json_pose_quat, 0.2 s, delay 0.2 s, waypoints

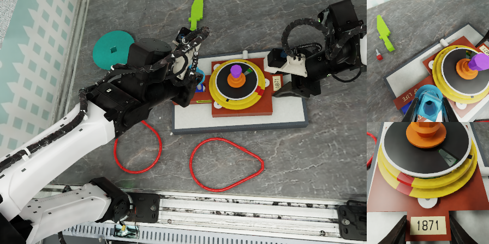R 318 -85 51, -2 71 -70, 100 3 -1, 50. L 302 117 141, 59 -38 -71, -55 -84 -1, 26. Camera -1 3 712, 31 21 -93, 7 -98 -20
{"right": {"position": [0.318, -0.085, 0.051], "rotation": [0.278, -0.646, -0.660, -0.265], "gripper": 0.050}, "left": {"position": [0.302, 0.117, 0.141], "rotation": [0.105, 0.886, -0.264, 0.366], "gripper": 0.026}}

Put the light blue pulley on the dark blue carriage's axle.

{"right": {"position": [0.318, -0.086, 0.051], "rotation": [0.278, -0.647, -0.659, -0.263], "gripper": 0.009}, "left": {"position": [0.305, 0.116, 0.123], "rotation": [0.104, 0.887, -0.264, 0.363], "gripper": 0.023}}
